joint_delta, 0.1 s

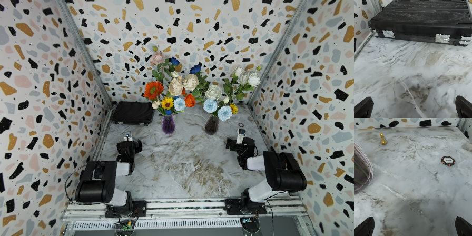R joints -6 90 19 43 -1 0, 370 -341 62, 89 -8 -46, -9 -100 -1, 93. L joints -1 85 17 41 -12 0, 354 338 73, 88 21 -43, 19 -98 -9, 93. Camera -130 61 881, 64 -2 -76, -2 -100 1

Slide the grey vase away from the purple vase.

R516496479554485501500
